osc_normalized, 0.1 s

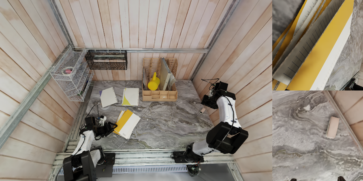R 314 -472 194, 35 -21 -91, -51 -86 0, 47. L 193 223 62, 39 -71 -59, 22 -55 81, 57. Camera -113 68 884, 63 -2 -77, -2 -100 1

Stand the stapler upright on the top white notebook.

[0.004, 0.001, 0.002, 0.005, -0.004, 0.002, -0.01, 0.052, 0.083, 0.006, -0.008, 0.025, 0.040, -0.24]
